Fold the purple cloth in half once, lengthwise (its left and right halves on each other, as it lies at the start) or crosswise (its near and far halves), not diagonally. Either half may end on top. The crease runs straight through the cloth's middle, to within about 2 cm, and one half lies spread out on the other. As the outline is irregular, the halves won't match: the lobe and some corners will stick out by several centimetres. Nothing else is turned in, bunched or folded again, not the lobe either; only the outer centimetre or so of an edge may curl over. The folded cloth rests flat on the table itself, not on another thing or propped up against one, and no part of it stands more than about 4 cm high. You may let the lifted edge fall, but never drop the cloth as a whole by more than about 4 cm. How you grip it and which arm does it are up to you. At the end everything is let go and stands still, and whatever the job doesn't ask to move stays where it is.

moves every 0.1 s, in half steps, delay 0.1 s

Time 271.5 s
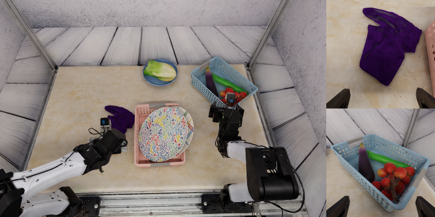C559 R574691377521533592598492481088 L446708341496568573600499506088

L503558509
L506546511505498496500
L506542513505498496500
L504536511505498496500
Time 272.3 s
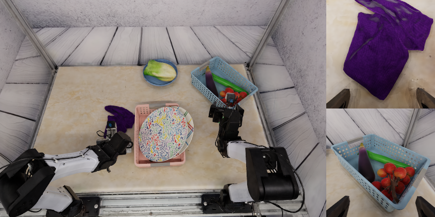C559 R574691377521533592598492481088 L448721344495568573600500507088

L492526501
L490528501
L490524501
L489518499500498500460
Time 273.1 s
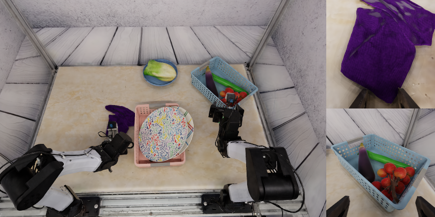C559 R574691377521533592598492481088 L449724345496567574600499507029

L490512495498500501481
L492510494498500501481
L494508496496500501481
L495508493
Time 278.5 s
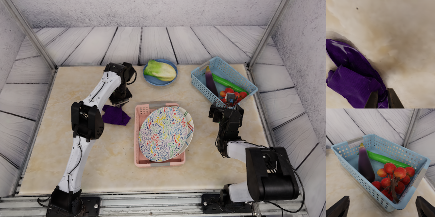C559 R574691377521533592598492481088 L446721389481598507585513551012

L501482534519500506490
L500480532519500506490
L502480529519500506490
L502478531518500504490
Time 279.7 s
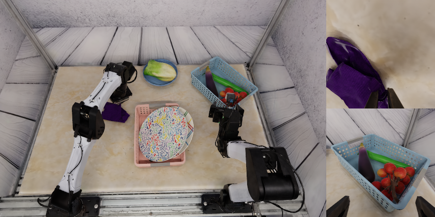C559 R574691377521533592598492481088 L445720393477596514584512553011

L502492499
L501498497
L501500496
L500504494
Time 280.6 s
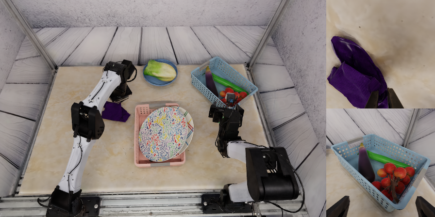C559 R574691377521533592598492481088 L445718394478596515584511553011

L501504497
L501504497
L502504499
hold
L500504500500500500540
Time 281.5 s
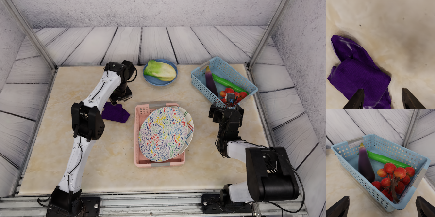C559 R574691377521533592598492481088 L445718393477596514584512553049

hold
L499462484514500497538
L498422465526500495538
L498380458539500495519
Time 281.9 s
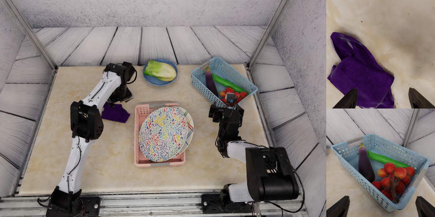C559 R574691377521533592598492481088 L444719388476596512584514553077

L507352485558500490500
L508398510547498494500
L500460517527498499500
L498506526511496502500
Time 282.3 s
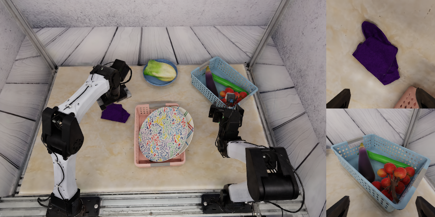C559 R574691377521533592598492481088 L445697381482593532585499553087

L495526517502498506500
L492522513500498506500
L491522511500498506500
L494522508
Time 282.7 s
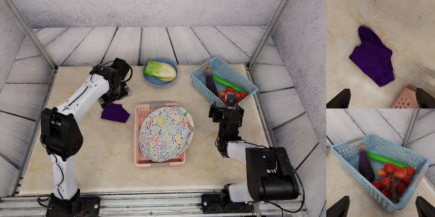C559 R574691377521533592598492481088 L446696383482592535585497553087

L496518506
L496512501
L496504501
hold
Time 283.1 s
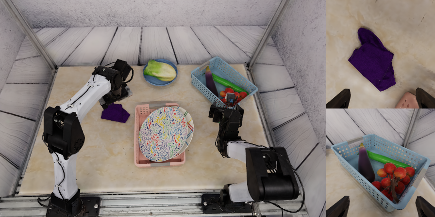C559 R574691377521533592598492481088 L445699384480592535585499553087

hold
hold
hold
hold
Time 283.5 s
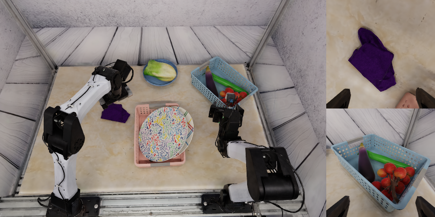C559 R574691377521533592598492481088 L445699384480592535585499553087

hold
hold
hold
hold
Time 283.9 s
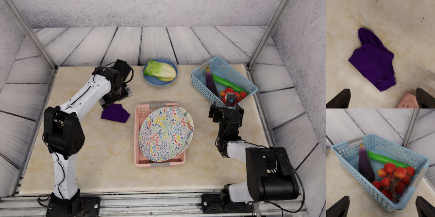C559 R574691377521533592598492481088 L445699384480592535585499553087

hold
hold
hold
hold
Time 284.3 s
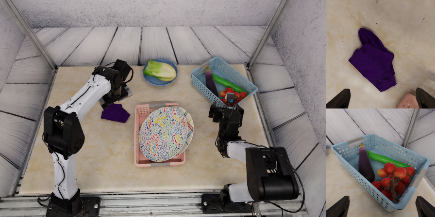C559 R574691377521533592598492481088 L445699384479592535584499554087

done
